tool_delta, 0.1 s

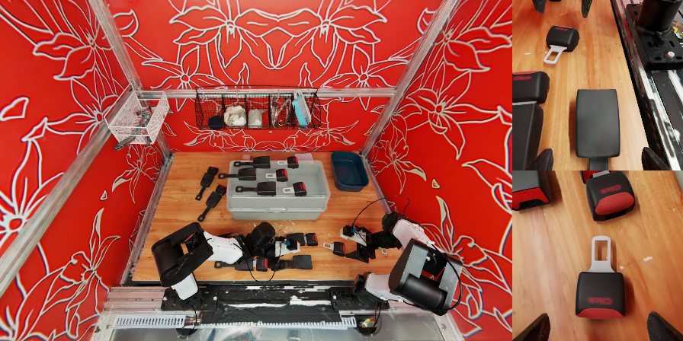R 365 825 302, -56 82 14, 25 1 97, 73. L 133 823 258, 85 52 -6, -6 -2 -100, 69. Camera 887, 0 76 65, 100 0 0

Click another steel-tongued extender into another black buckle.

R500500500500500500501 L496499509500500500501
